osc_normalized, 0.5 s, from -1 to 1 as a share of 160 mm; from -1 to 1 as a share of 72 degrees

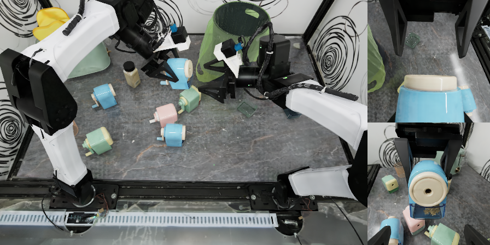R 287 -62 228, 22 94 -26, 97 -23 -2, 88. L 307 24 232, -17 -71 -68, -98 21 3, 57. Camera -129 -1 703, 49 0 -87, 1 -100 0

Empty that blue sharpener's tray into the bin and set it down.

[0.017, 0.102, -0.045, 0.005, 0.003, 0.009, -0.63, 0.000, 0.000, 0.000, 0.000, 0.000, 0.000, 0.13]
